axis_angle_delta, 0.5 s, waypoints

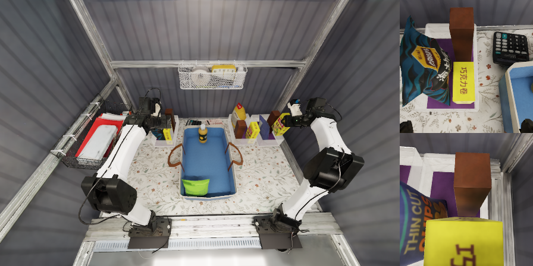R 494 -467 228, 68 0 -73, 4 -100 4, 36. L 459 269 281, 71 -2 -71, -3 -100 0, 88. Camera -50 61 797, 63 -1 -77, -2 -100 -1

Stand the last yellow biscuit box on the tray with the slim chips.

right position: 1.1 -0.4 -3.6; rotation: 0.22 0.97 0.12 3.9; gripper: 2.8
left position: 0.0 0.0 0.0; gripper: 8.9
